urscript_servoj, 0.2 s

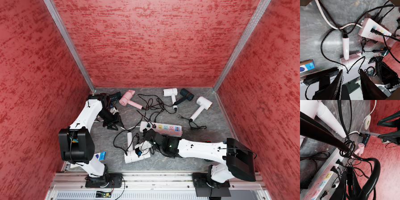R joints 68 91 55 -3 23 -81, 229 70 153, 64 50 -58, 34 50 80, 13. L joints 1 97 81 -85 28 -8, 261 230 165, -16 -45 -88, 22 -88 42, 41. Camera -90 44 877, 62 0 -78, 0 -100 0
servoj([1.1783, 1.5866, 0.9588, -0.0609, 0.4096, -1.4181]) # right
rq_move(222) # right
servoj([0.0183, 1.6873, 1.4127, -1.4816, 0.4801, -0.1329]) # left
rq_move(146) # left

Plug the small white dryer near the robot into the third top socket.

servoj([1.0844, 1.4771, 0.9212, -0.2589, 0.2616, -1.3049]) # right
rq_move(255) # right
servoj([-0.0646, 1.5877, 1.3549, -1.4231, 0.3870, -0.0261]) # left
rq_move(143) # left
